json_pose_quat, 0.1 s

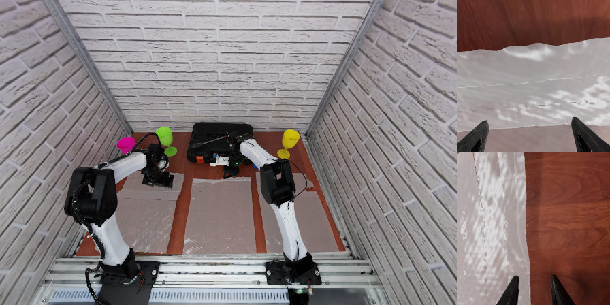R 414 -45 48, -13 44 -89, 99 -1 -16, 33. L 359 272 29, 3 0 -100, -12 -99 0, 89. Camera -52 -54 805, 63 -1 -78, 0 -100 1
{"right": {"position": [0.414, -0.045, 0.048], "rotation": [0.210, -0.704, -0.670, -0.105], "gripper": 0.033}, "left": {"position": [0.359, 0.272, 0.029], "rotation": [0.001, -0.998, 0.060, -0.013], "gripper": 0.089}}

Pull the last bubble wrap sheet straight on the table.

{"right": {"position": [0.454, -0.029, 0.090], "rotation": [0.109, -0.669, -0.686, -0.264], "gripper": 0.032}, "left": {"position": [0.356, 0.272, 0.052], "rotation": [0.002, -0.998, 0.060, -0.035], "gripper": 0.090}}
